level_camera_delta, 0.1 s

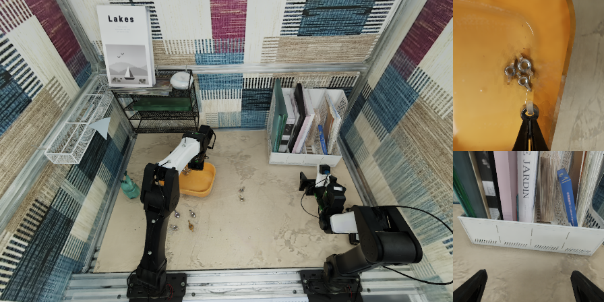R 358 781 490, 0 22 97, 100 -3 1, 89. L -159 822 573, -24 94 24, 8 -22 97, 5. Camera 891, -1 78 62, 100 1 0

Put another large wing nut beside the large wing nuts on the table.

R500500500 L473456447491513502496
